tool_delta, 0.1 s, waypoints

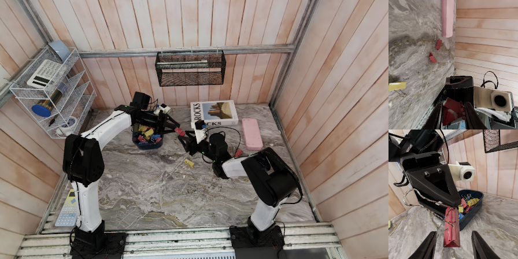R -57 666 516, -78 5 62, 61 25 75, 43. L -92 647 546, 93 37 -4, 37 -93 4, 24. Camera 857, -1 77 64, 100 2 0

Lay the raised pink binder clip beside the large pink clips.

R504500505499501500495 L500500500501500499489
